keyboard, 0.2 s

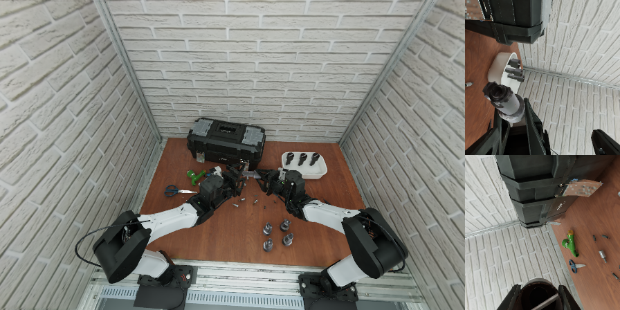R 110 692 467, -67 24 70, -1 94 -33, 37. L 36 639 438, 64 15 75, -2 -98 21, 80. Camera 870, -1 77 64, 100 1 0

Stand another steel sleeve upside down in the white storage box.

R> d32 f13 w4 q3 l10 x37 L> d8 f2 s25 i7 e7 j8 x18
